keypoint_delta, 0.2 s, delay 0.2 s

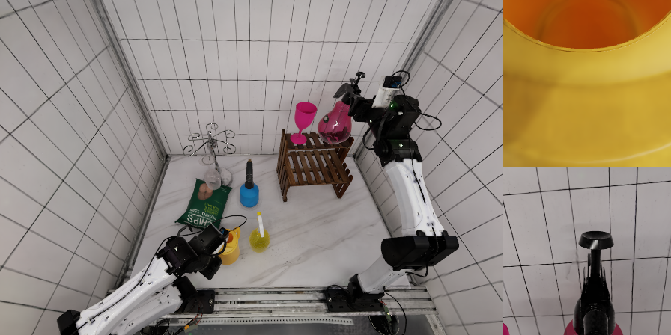R 384 362 624, -1 -3 100, 100 7 1, 75. L -127 766 217, 16 97 21, 83 -1 -56, 25. Camera 894, 1 76 65, 100 -2 0

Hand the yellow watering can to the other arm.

R500500500504501500495500500 L533447457480503498523503471
